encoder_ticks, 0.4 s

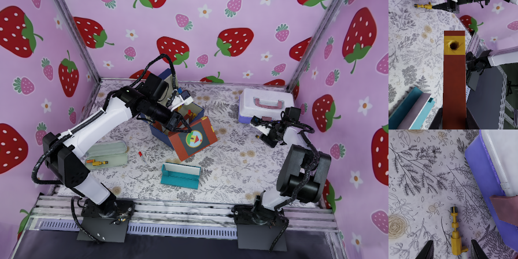R joints -17 85 50 -29 -20 -73, 339 -350 95, 51 20 -84, 77 -53 35, 39. L joints -35 90 88 -55 47 -4, 227 -6 282, -13 -80 -58, -66 -37 65, 20. Camera -194 -42 911, 56 1 -83, 4 -100 1
1857,3016,2620,1722,1819,1217,39,1649,3068,3044,1417,2578,2001,20

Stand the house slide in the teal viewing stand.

1789,3249,2832,1524,1779,1112,38,1604,3037,3007,1369,2467,2174,0
